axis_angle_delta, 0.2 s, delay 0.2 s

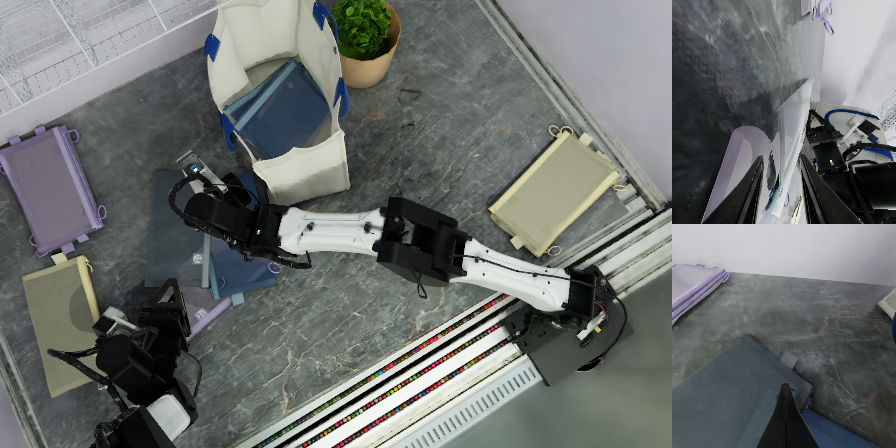R 522 130 20, 85 14 -51, 15 -99 -1, 0. L 362 263 30, 76 -45 -47, 40 -25 88, 38. Camera 102 87 1010, 22 -13 -97, -51 -86 0

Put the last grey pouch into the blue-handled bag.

right position: -0.5 -0.1 -1.1; rotation: -0.58 0.74 0.34 3.0
left position: 1.7 -1.1 -0.8; rotation: -0.11 0.96 0.25 3.7; gripper: 3.8
